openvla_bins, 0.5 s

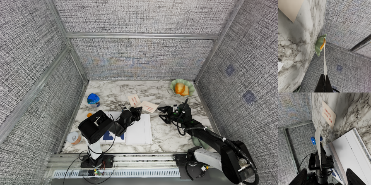R 149 144 827, -77 -15 63, 20 87 45, 63. L 15 121 884, 60 -49 63, -13 -84 -52, 1. Camera 868, 2 -64 -77

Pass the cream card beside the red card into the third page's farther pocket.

128 127 127 129 128 128 170 127 127 128 129 129 129 0
